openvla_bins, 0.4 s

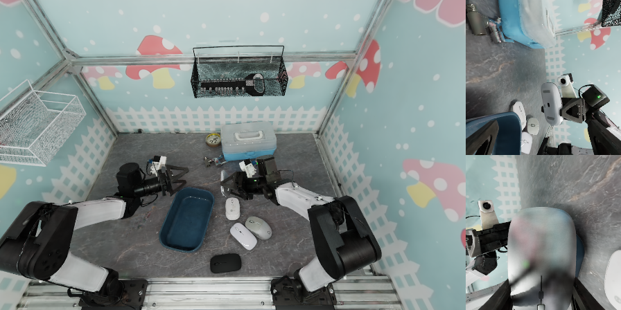R -20 123 750, -88 13 46, 44 60 66, 55. L -189 85 754, 87 -23 45, 27 -55 -79, 93. Camera 797, 0 -63 -78

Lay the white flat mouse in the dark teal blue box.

103 134 123 122 94 164 39 147 129 128 106 164 126 255
